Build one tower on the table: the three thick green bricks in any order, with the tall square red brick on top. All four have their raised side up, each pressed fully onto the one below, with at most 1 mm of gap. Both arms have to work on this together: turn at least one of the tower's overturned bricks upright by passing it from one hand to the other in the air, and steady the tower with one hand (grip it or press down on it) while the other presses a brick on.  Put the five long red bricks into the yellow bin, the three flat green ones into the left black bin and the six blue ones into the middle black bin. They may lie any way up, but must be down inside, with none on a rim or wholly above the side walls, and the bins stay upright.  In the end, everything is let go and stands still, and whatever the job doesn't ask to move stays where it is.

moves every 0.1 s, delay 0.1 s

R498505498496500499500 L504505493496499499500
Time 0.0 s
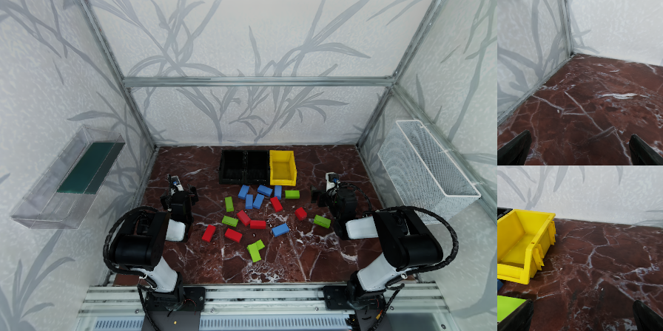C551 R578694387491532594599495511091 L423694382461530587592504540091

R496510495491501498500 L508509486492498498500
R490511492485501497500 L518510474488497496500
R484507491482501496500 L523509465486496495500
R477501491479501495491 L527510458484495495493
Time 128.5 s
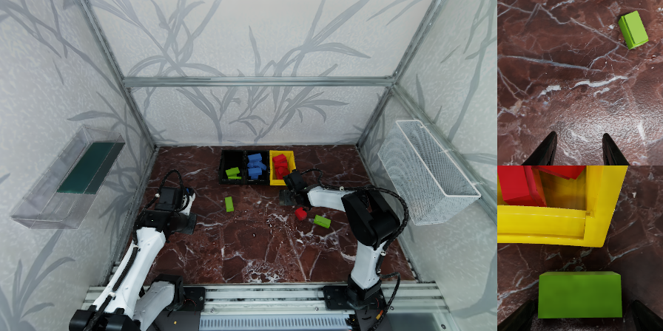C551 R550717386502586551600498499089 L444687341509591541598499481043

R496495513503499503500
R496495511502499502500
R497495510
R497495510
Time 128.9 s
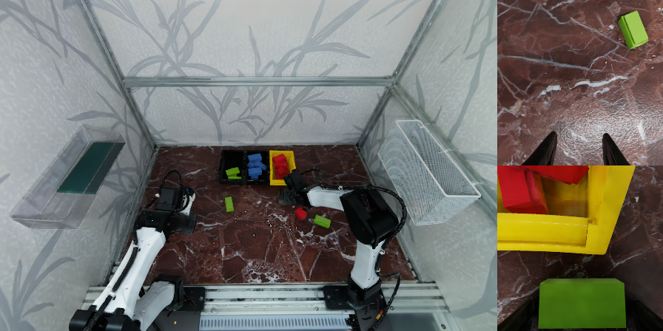C551 R549717387502585552600499499089 L444687341509591541598499481043

R497495508
R498496507
R498498504
R499499502
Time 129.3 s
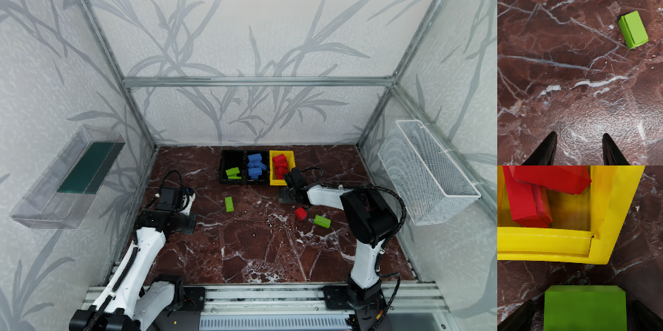C551 R549716388500585553600500500089 L444687341509591541598499481043

hold
hold
hold
R500500500501500500492 L511499505500505496500
R500500500500500500492 L521497509499510492500
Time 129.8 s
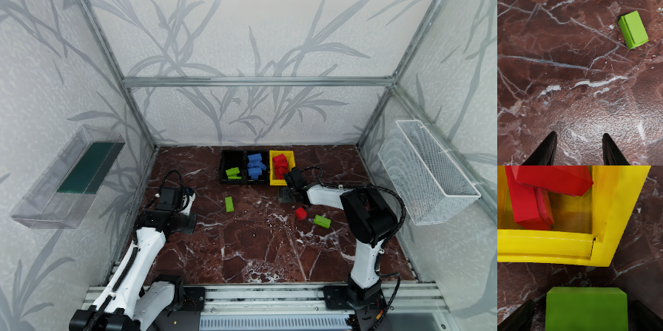C551 R548716389500585553600500500086 L444687341509591541598498481043

R500500500500500500466 L539494518499518485500
R501501499500500500470 L555488526501525479500
R501502499499500500484 L567481535504530474500
R501503498499500499489 L575478537506533471500
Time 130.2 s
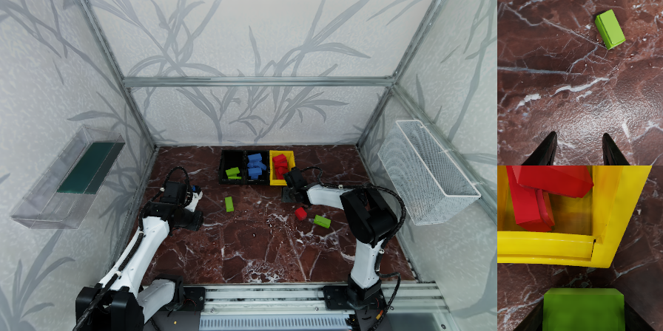C551 R548716389500585553600500500063 L455689346529590532592483466043

R501493497499500500460 L577477537507534468505
R500483496498501501460 L578475536508534467505
R495466496500503510460 L578474536510533465506
R490450496503506519490 L578472535511533464500
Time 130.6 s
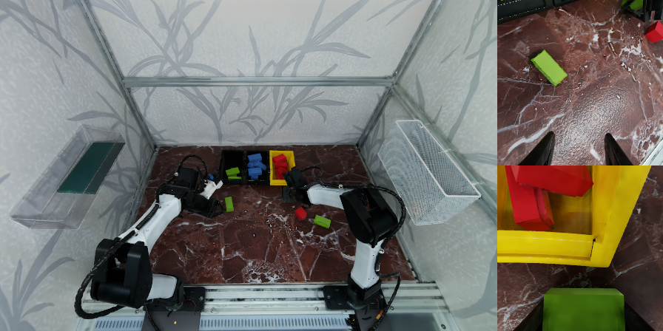C551 R548714388498585552600503499063 L478687359564575518567457439048

R485446494505510533490 L578471534512531463500
R481452491505512542490 L576470533513530462500
R481467484500513547490 L575470532514529461500
R479475482497512549490 L573470531514528461500
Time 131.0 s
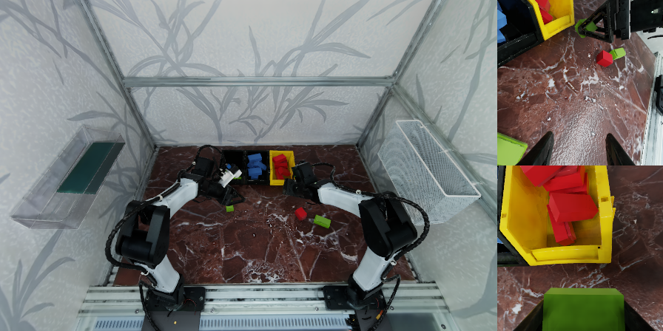C551 R545701387478579557594534490063 L496685369585553505538447424049

R476472484495510550490 L567474526513524465505
R474465487495509552490 L561476521511520470505
R474460488494508553490 L549482509508513479500
R474458487492506553490 L540486503505508487500
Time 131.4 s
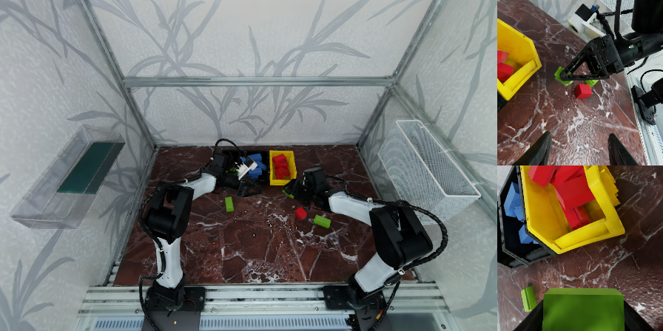C551 R541698382451567556567570475063 L515684376595529492509447416053

R476458485489503552490 L528488498504506492500
R477457485488501551490 L520492497502505494500
R479460485487499546490 L512496498501504496500
R481462484487497542490 L508497499501503497500
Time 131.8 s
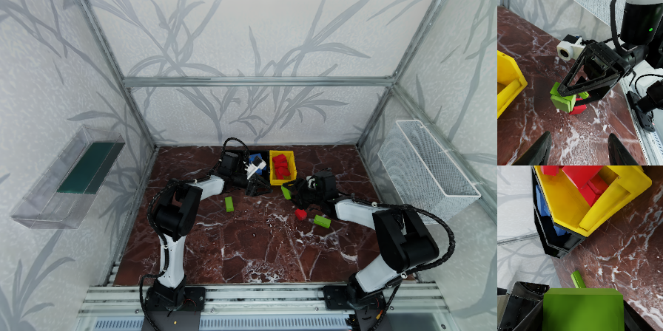C551 R537691378428547552528587459063 L521683376596525490505448414053

R484468487490496533490 L506496499501503497500
R488477489492497525490 L506497499501503497500
R492487491495497516490 L506497498501503497500
R495493493496498510490 L506498498500503497500
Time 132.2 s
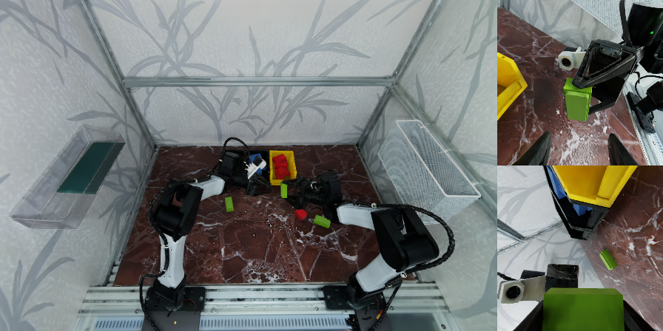C551 R534685376417531547505587451063 L521682376596524490504449414053

R497495494498498506490 L504498498500503498500
R498497495499498504490 L503498499
R499498495500499503490 L503497499
R499499496 L502497499
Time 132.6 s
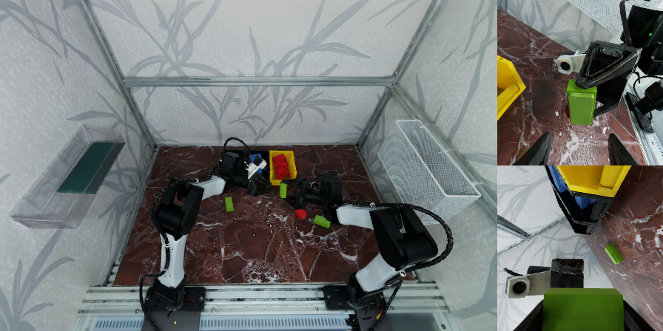C551 R533684376416528546501587450063 L522682376597523489502449414053

R500500496
R500499498
hold
hold
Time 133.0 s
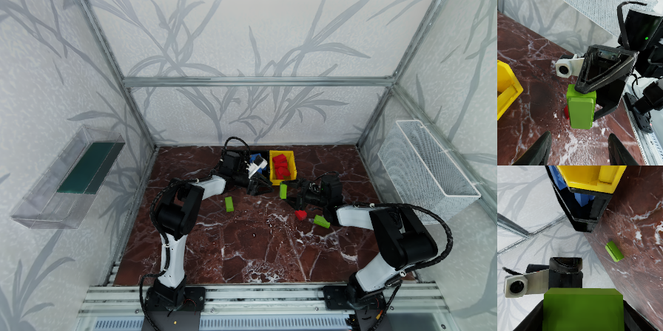C551 R533684375415527546500587450063 L523681376597522488501449414053

hold
hold
hold
L507502500
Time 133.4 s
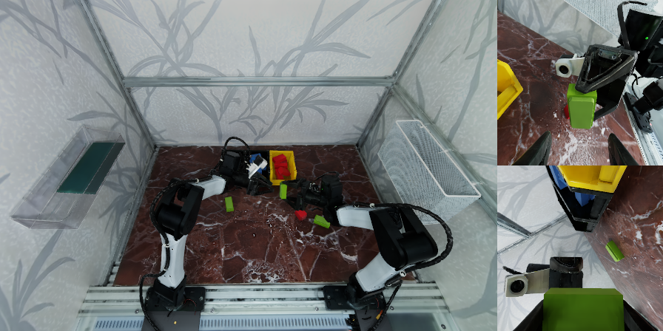C551 R533684375415527546500587450063 L523681376597522488501449414053

L514502500501499499500
L523505499
L529506499501499499500
L526506501
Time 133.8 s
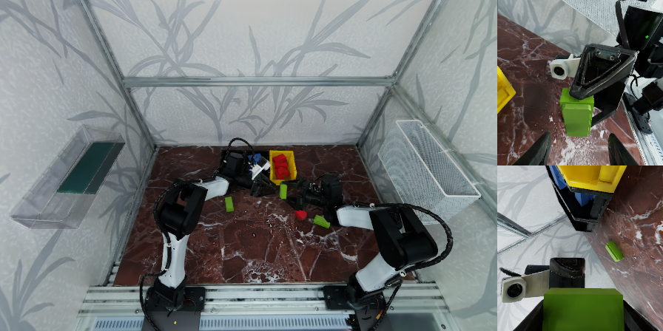C551 R533684375415527546500587450063 L528683373596521485498449414053

L521504503501497500500
L513501506502496500500
L508499507502496500500
L504499508502496500500
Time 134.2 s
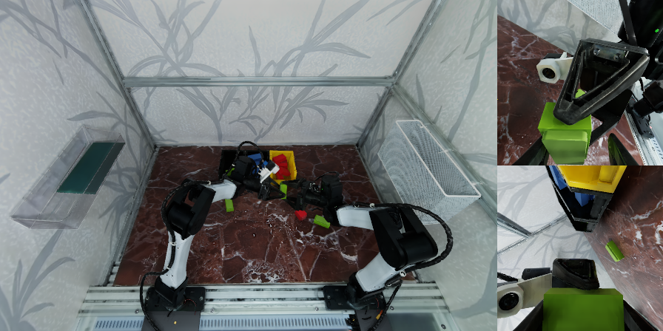C551 R533684375415527546500587450063 L534684372596521484497448414053

L502500507501496500500
L501500507501497500500
L501501507501497500500
L501501506501497500500
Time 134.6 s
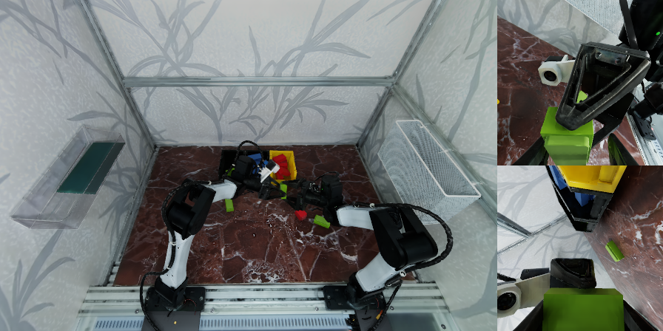C551 R533684375415527546500587450063 L534684372596521485498449414053

L501501505
L500500503
hold
hold
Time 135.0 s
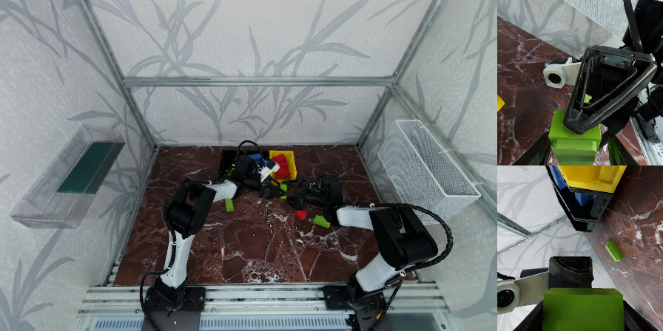C551 R533684375415527546500587450063 L535684374597521487499450414053

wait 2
L500502498
L500502499
L500502499
L499502499
L499502499
L499502499
L500501499499500501494
L500501499499500501494
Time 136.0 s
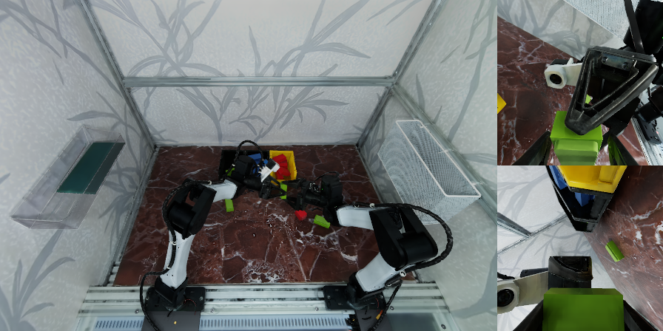C551 R533684375415527546501587450063 L535684374597521487499450414050

L500501499499500501468
L500501499499500500471
L500500500500500500484
L501500499500500500489
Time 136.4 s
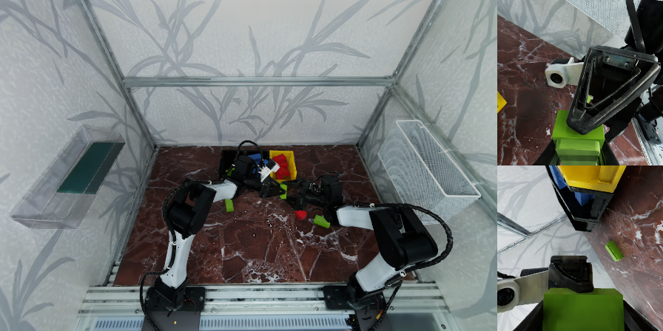C551 R533684375415527546501587450063 L535684374597522487500449414031

R500499500500500500520 L501500499500500500489
R500499500500500500520 L500500500500500500489
R500500499499499500518 L500501499
hold
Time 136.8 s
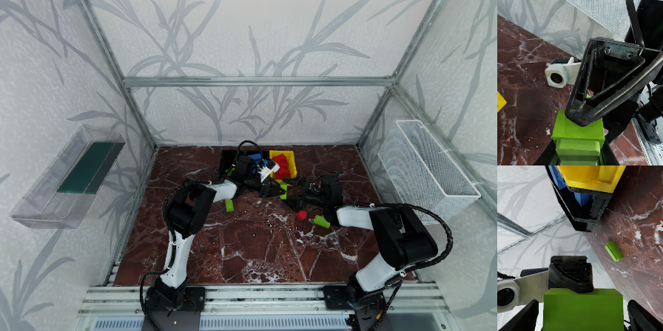C551 R533684374415527545501586450082 L535685374597522487500449414031

R509499493499499499500 L490501500501501501490
R517497487499498499500 L480500501502500502490
R525500482498497495500 L478505496509501509490
R527505479496496491500 L476507492516502515490
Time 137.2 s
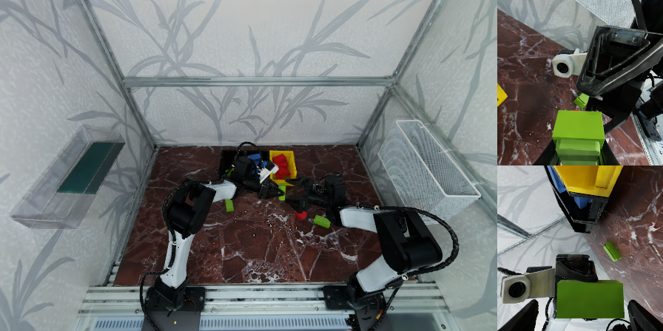C551 R539683373417529547501587450082 L531689373596526487502448415031

R524514478494494483500 L480505485526505522490
R521520477493493478500 L482504481534508527490
R521521479492492473500 L482506481536511531490
R526522480492491469500 L483508479536513533490
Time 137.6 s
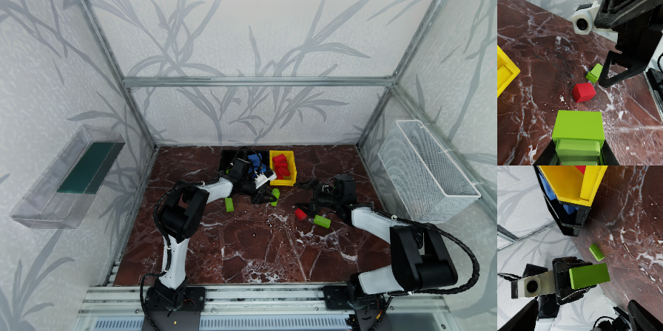C551 R546685368421544543518583448082 L525694368586550492508471405031

R532523479491490465500 L481510481535515534490
R536525477490489461500 L478510483533516535490
R538526475488488460500 L477509484531518536490
R540527474487487459500 L477508484529519537490
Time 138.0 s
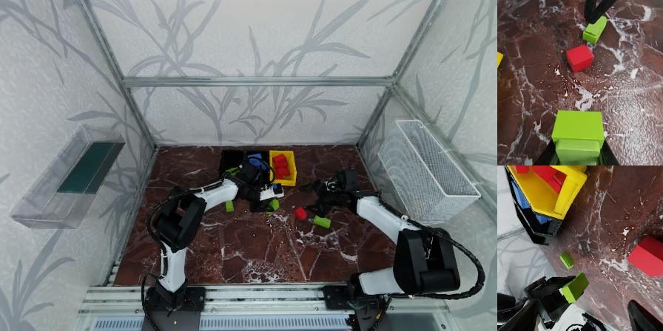C551 R555688366438570536549570448082 L522700361563578498496500400031

R542528474485487459505 L477506485526521537490
R542529474483486459505 L476503486524522537490
R542527474482486460500 L476502486521523537490
R540524475481485461500 L475504486519524538490
